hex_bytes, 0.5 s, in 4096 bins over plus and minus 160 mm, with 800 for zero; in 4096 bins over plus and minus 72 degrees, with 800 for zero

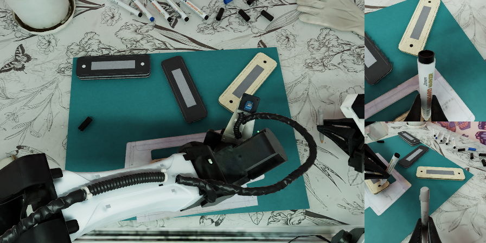R 279 604 244, -71 47 52, 59 -1 81, 8. L 108 646 234, 25 74 63, 93 0 -37, 12. Camera 712, 0 92 39, 100 0 0

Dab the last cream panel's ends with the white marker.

800800800800800800FFF87B4F74D978B89F7D1FFF
